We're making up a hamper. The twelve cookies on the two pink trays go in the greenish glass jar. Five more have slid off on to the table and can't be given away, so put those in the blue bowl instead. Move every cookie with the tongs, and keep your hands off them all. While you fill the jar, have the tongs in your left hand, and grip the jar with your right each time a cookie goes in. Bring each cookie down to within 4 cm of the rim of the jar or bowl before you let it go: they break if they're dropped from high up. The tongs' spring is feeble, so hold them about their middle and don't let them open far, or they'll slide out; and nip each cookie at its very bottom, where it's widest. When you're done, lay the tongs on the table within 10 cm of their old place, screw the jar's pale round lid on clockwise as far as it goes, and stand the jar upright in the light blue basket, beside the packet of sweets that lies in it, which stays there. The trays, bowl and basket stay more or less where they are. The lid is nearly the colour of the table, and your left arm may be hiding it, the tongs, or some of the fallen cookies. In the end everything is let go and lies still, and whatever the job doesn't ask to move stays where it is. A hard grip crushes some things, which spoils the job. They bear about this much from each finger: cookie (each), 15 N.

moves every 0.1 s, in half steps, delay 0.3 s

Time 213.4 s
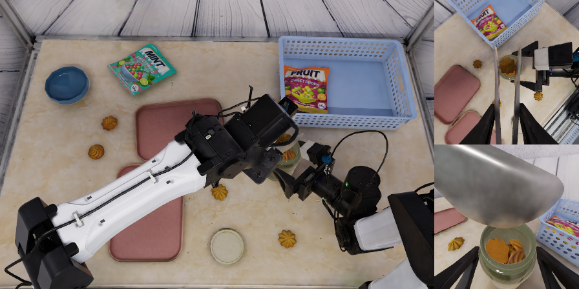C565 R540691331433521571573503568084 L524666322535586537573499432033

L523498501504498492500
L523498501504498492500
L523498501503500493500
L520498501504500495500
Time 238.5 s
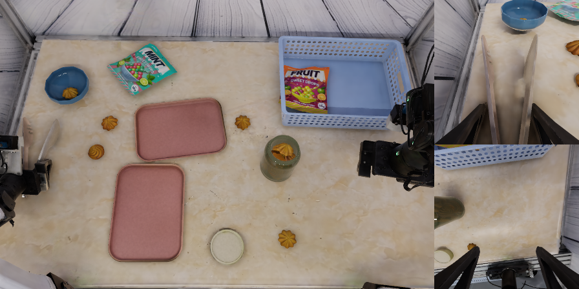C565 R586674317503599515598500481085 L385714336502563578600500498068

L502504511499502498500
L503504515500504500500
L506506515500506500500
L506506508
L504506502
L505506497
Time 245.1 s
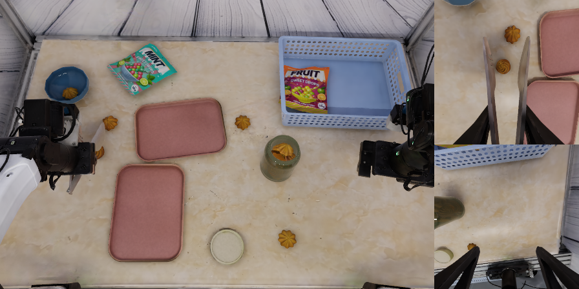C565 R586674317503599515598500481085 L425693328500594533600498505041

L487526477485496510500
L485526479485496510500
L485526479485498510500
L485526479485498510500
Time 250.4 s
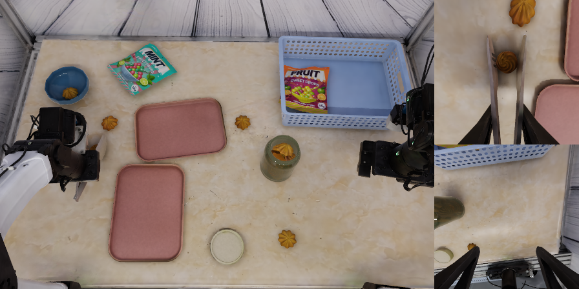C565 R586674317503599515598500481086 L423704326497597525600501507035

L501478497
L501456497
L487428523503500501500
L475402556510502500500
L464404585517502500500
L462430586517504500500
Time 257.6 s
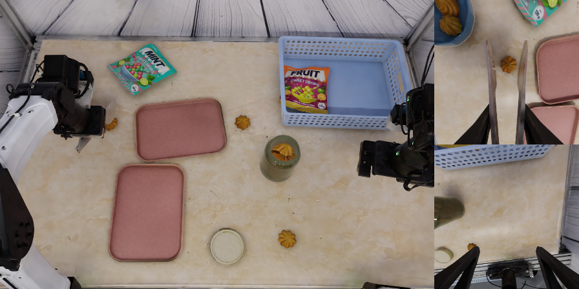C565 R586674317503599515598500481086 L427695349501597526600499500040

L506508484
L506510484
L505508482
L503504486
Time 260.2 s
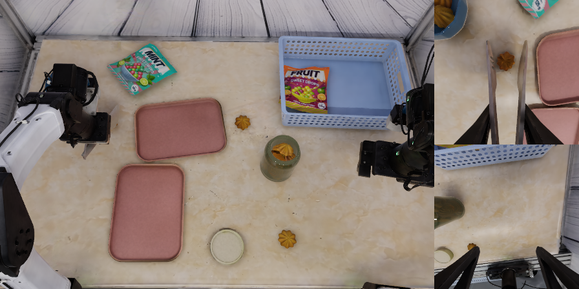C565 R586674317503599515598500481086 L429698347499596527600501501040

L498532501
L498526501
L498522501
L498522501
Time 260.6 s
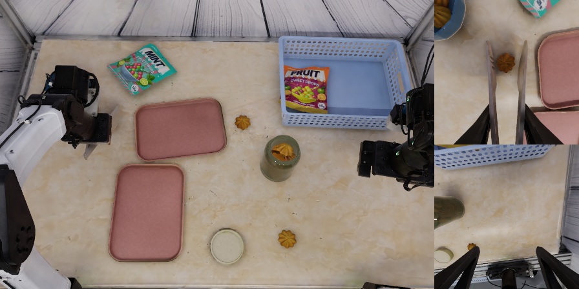C565 R586674317503599515598500481086 L429700348499596527600501501040

L497522499
L497518499
L497510499
hold
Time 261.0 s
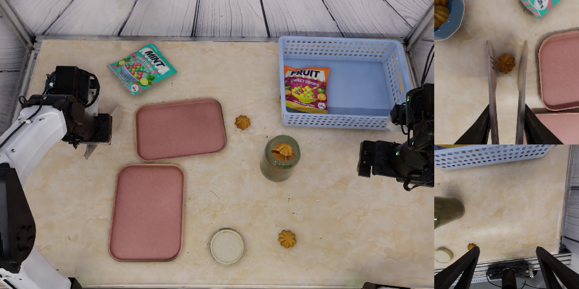C565 R586674317503599515598500481086 L429701348499596527600501501040

hold
hold
hold
L503500501500500500495
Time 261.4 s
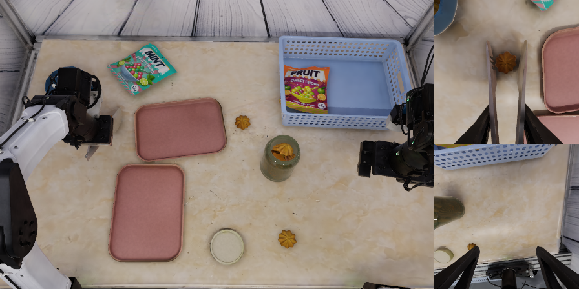C565 R586674317503599515598500481086 L429703348499597525600501501040

L503500501500500500495
L500500500500500500494
L500500500500500500494
L500500500500500500495
L500500500500500500495
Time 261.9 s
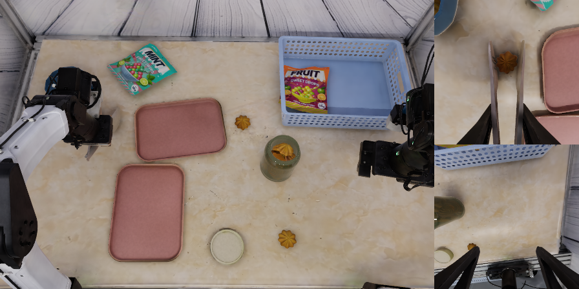C565 R586674317503599515598500481086 L429703348499597525600501501036

L500500500500500500507
hold
hold
hold
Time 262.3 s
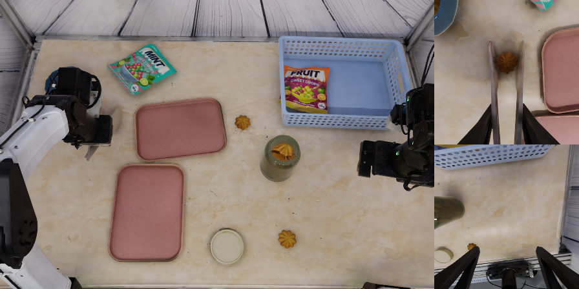C565 R586674317503599515598500481086 L429703348499597525600501501035

L500476500
L500450500
L482420512504500499500
L465396526510500500500
L443404537516500499500
L426422536519500499500
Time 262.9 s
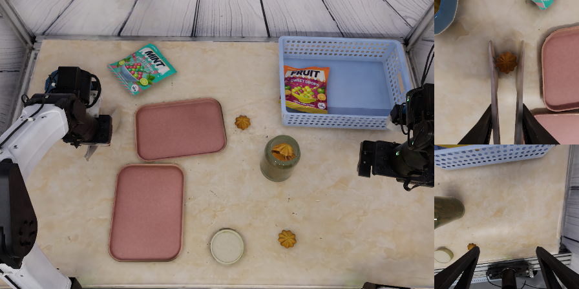C565 R586674317503599515598500481086 L428701348499597524600501501035

L434444528516502499500
L438456533518506498500
L441462545521508498500
L443470548521508498500
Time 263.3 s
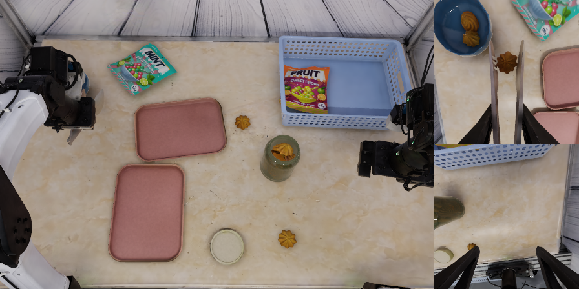C565 R586674317503599515598500481086 L419691354498595531600501503035

L437480557523506499500
L437486560525508497500
L440486561525508497500
L446486559525506497500
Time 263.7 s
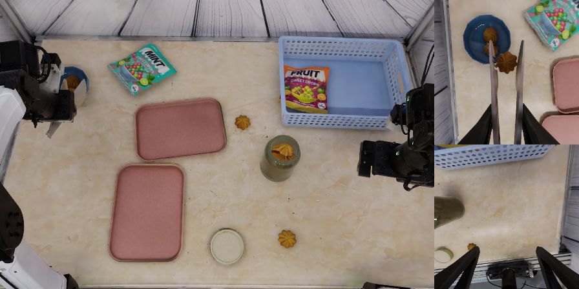C565 R586674317503599515598500481086 L409688358498593536600501503035

L455486555523506499500
L466486550523506499500
L470486545522506500500
L472484541520506501500
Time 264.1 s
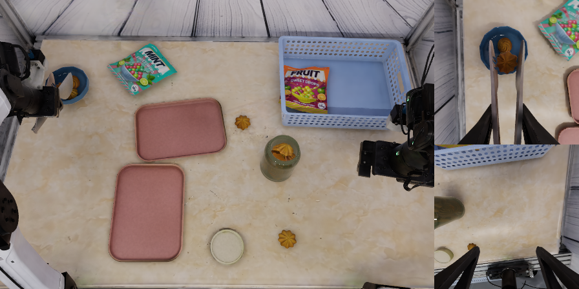C565 R586674317503599515598500481086 L399690364499591542600500502035

L478482535517504500500
L483484531516504499500
L486486529514504500500
L486488529514504500500
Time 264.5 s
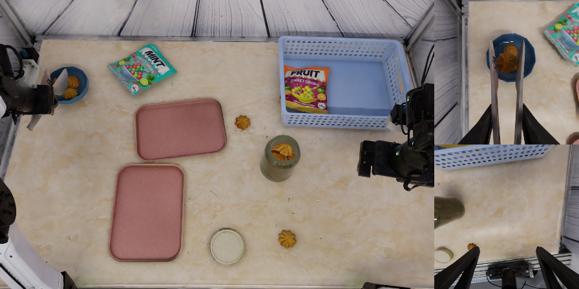C565 R586674317503599515598500481086 L395692367500589546600500501035

L485492527514502500500
L485492525513502498500
L489488522512502499500
L492488517509502499500
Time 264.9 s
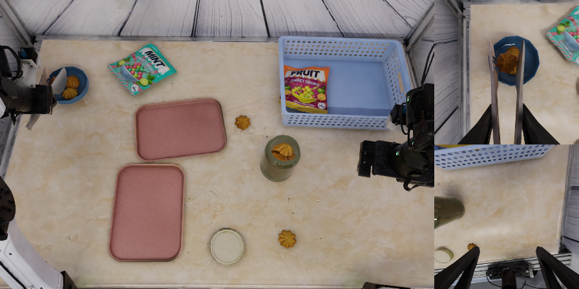C565 R586674317503599515598500481086 L394694369500588548600500500035

L496486515509502499500
L496484515509502499500
L496484515509502499500
L496484515509502499500
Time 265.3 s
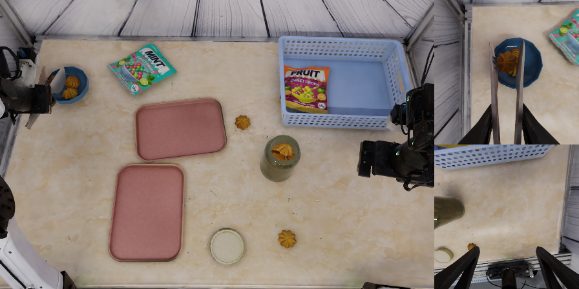C565 R586674317503599515598500481086 L392695370500587549600500500035

L496484512509502499500
L495486511507502500500
L497488509
L499490506
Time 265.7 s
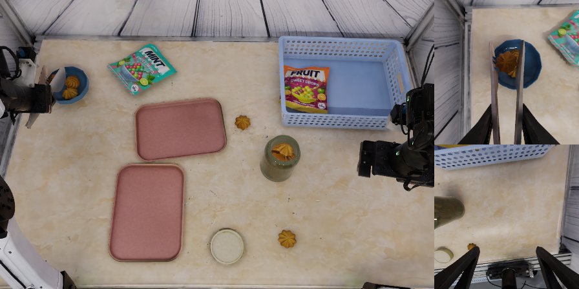C565 R586674317503599515598500481086 L392694371501586551600499500035

L501492504
hold
hold
hold
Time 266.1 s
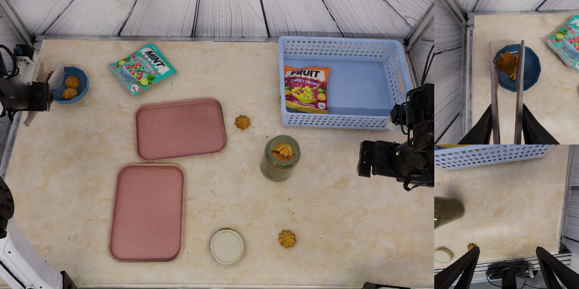C565 R586674317503599515598500481086 L392693372501585553600499499035

L500500500500500500514
L500500500500500500505
hold
L501500497500500500495
hold
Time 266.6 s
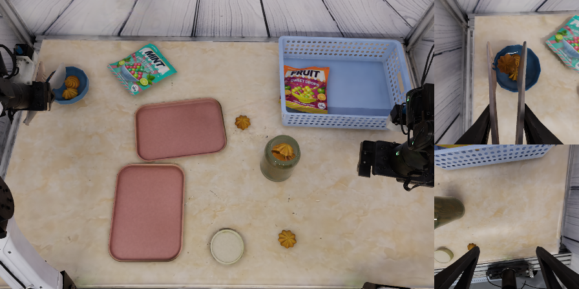C565 R586674317503599515598500481086 L392693372501585553600499499042

hold
hold
L504476495
L507450493
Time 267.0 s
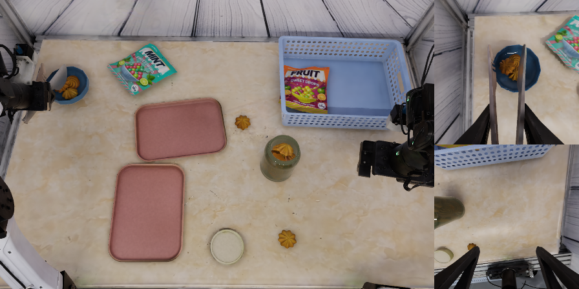C565 R586674317503599515598500481086 L392693372501585553600499499041

L529440475497508499500
L552434459497512499500
L570436443496518501500
L564454449496516501500
L571478441492518498500
L574496435489518498500
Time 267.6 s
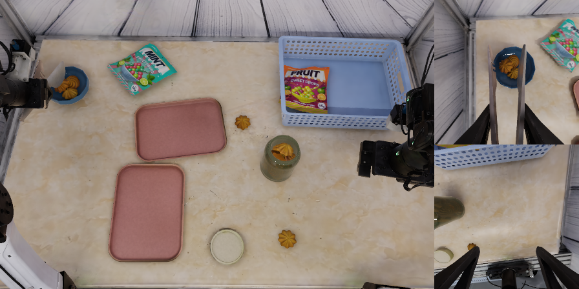C565 R586674317503599515598500481086 L393686370502585553600500497041

L582502425486520497500
L568494439492518498500
L568488444494518499500
L570490440494518499500
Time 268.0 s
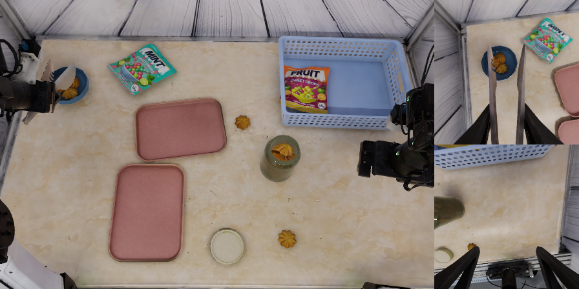C565 R586674317503599515598500481086 L403681363505585552599501489041

L582496429492520498500
L569498441493518500500
L566498440493518500500
L566502438493518500500
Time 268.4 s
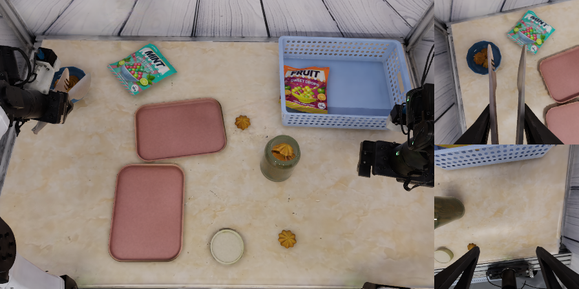C565 R586674317503599515598500481086 L412679356510586550598500480041

L579506427490520500500
L565504439490516500500
L563504440491516501500
L564506437491516501500
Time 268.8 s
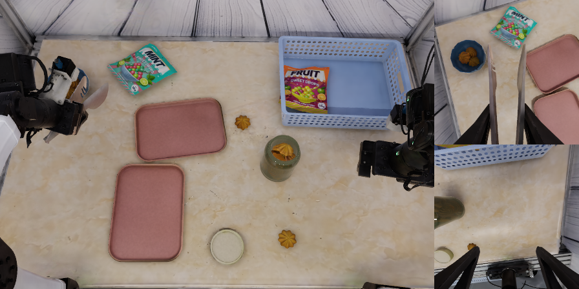C565 R586674317503599515598500481086 L422678350514586548596501471041

L573512426489518502500
L556508437489514502500
L552510438491512504500
L554512437491510504500
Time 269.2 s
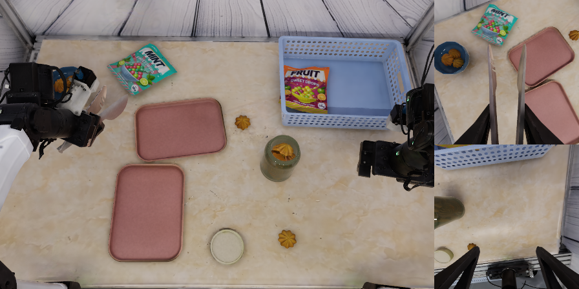C565 R586674317503599515598500481086 L433677343519587546592500461041

L562516428489512505500
L550512439491510504500
L545514442491508504500
L548518438490508507500
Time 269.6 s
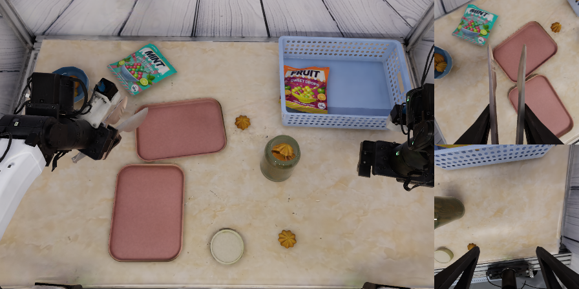C565 R586674317503599515598500481086 L444677336523587543588500452041

L559520431488512508500
L547516441490510507500
L541516443490508507500
L543518442491506508500
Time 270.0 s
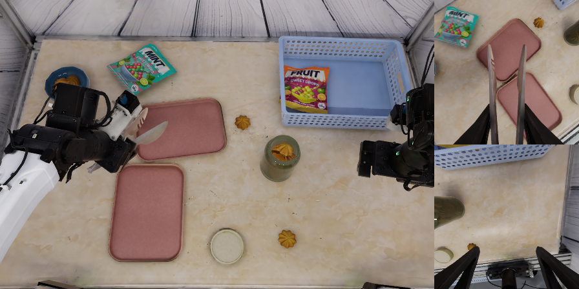C565 R586674317503599515598500481086 L454677329527588539583500444041

L554520434491510508500
L541518443493508507500
L536518446493506507500
L540520446493506507500
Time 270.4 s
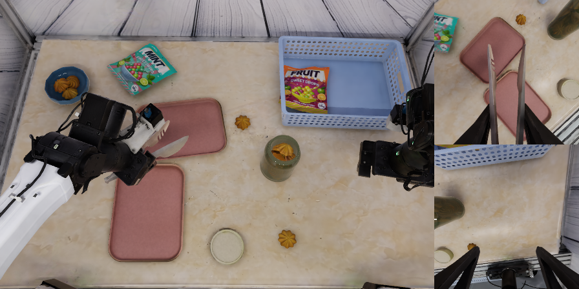C565 R586674317503599515598500481086 L462677324529589536578500437041

L553522439492510510500
L540520449493508507500
L536522454494506509500
L540526456494506509500
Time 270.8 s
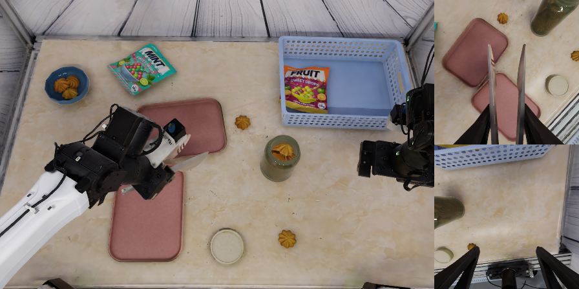C565 R586674317503599515598500481086 L474678315532590531571499429041

L554530448493510512500
L544528458495506511500
L544522465497504509500
L550514471500506507500
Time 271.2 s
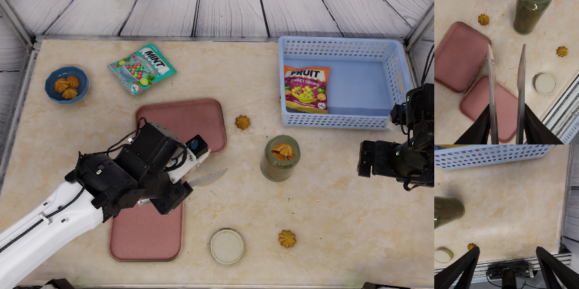C565 R586674317503599515598500481086 L484679308534590527564499423041

L564514466502508506500
L551512472501508504500
L551514472501506504500
L555514470502506506500
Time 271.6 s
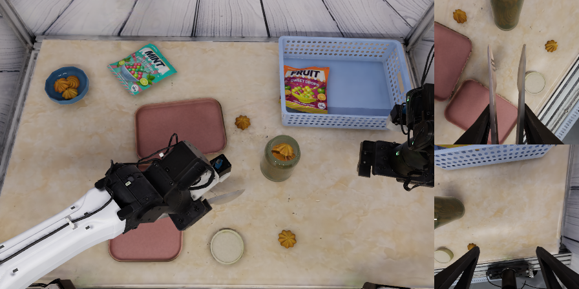C565 R586674317503599515598500481086 L493683300533592521558498418041

L567518467502510506500
L552516469502508506500
L550518473502508506500
L553522471502508506500
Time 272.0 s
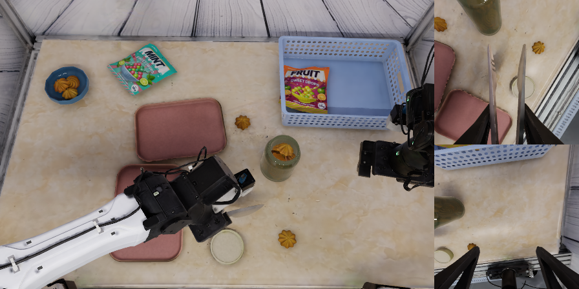C565 R586674317503599515598500481086 L503685295533593518551498414041

L564526466502510506500
L552524469502508506500
L540526477503506505500
L532524483503502505500
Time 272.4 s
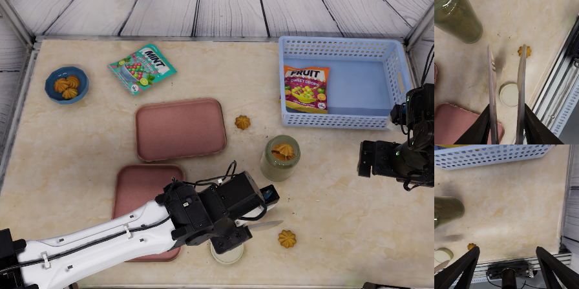C565 R586674317503599515598500481086 L512688289533593514543498410041

L531528486503502505500
L529526485503502505500
L524522486503502505500
L517516493
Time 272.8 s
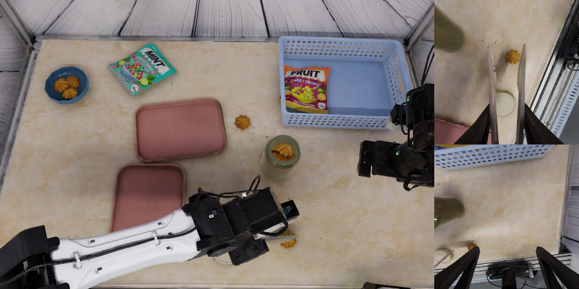C565 R586674317503599515598500481086 L520691285533594511538498407041

L512516497
L508520497505498504500
L505524497503498505500
L505526497503500505500
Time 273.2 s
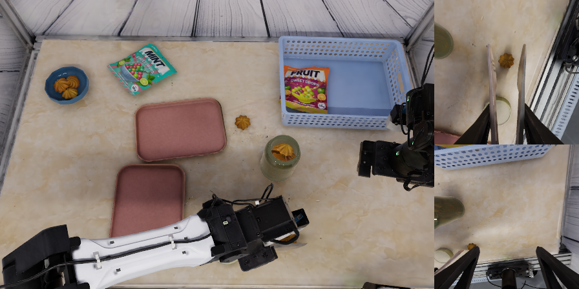C565 R586674317503599515598500481086 L524694282533594510535498406041

L502528496503498508500
L499524496503498508500
L497520495503498508500
L496512498503498505500
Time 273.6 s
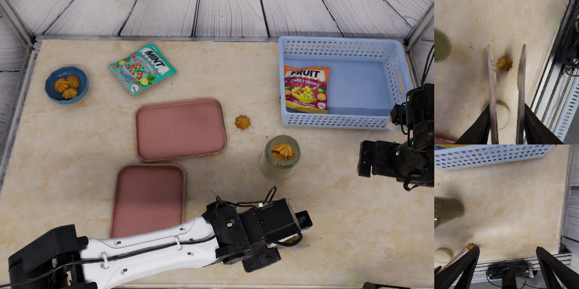C565 R586674317503599515598500481086 L526695282534593510534498406041

L496510501503498505500
L494510502503496505500
L493510500503498505500
L493510500
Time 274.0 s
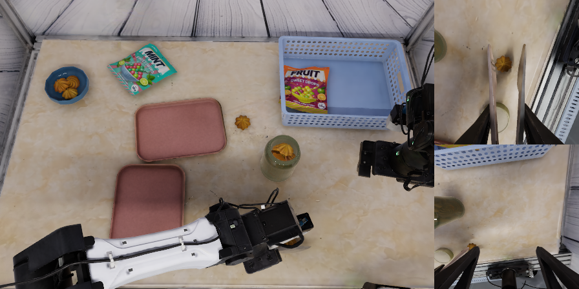C565 R586674317503599515598500481086 L527697281534594510534498406041

L494508499
L494508499
L494506499
L494504499
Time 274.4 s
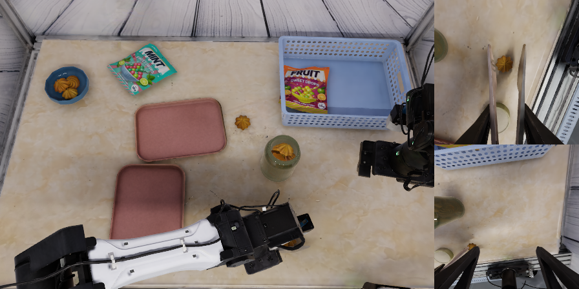C565 R586674317503599515598500481086 L526697282533594512534500406041

L494504499
L496504498
L496504498
L496504498
L496502498
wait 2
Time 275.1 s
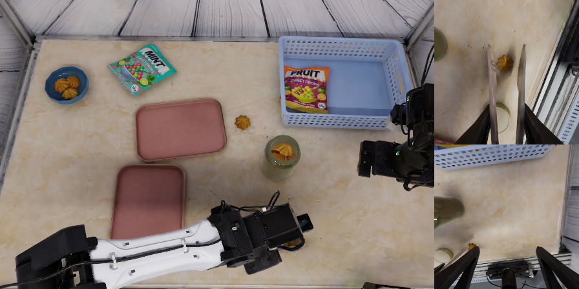C565 R586674317503599515598500481086 L526698282532594512535500406041

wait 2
L504506502
L508514504
L511518505
L512518507
L511518505
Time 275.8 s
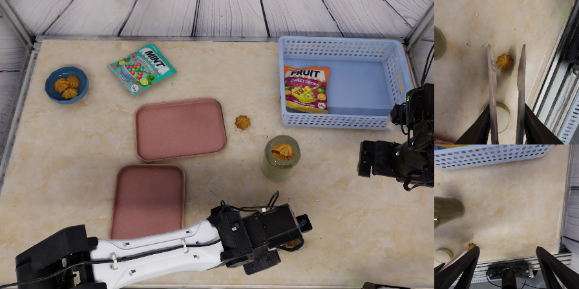C565 R586674317503599515598500481086 L526698282531594512535500406041

L511516505
L508518504
L505516504
L505510504
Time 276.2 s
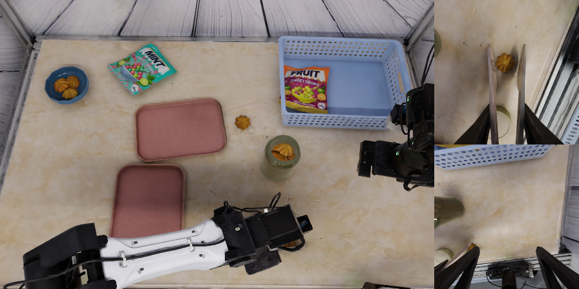C565 R586674317503599515598500481086 L526701282531594511535500406041

L507504503
L505504504
L505504504
L504504502
